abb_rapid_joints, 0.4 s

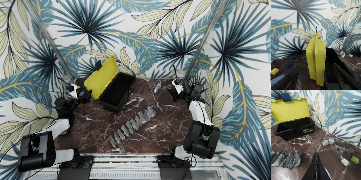R joints -20 85 61 -16 -54 -35, 401 -301 235, 69 62 -38, 67 -74 0, 0. L joints 9 76 29 48 33 -9, 394 275 253, 92 -40 1, -40 -91 14, 83. Camera -118 -58 894, 62 -1 -78, -1 -100 0
T_ROB_R: MoveAbsJ [-20.1,84.8,60.8,-16.3,-54.2,-35.1], vmax, fine, tool0;
T_ROB_R: g_MoveTo 0.0;
T_ROB_L: MoveAbsJ [9.4,75.6,29.3,48.1,32.6,-9.0], vmax, fine, tool0;
T_ROB_L: g_MoveTo 83.2;

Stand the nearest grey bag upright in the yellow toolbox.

T_ROB_L: MoveAbsJ [12.6,60.6,22.5,35.7,38.8,-9.4], vmax, fine, tool0;
T_ROB_L: g_MoveTo 84.0;
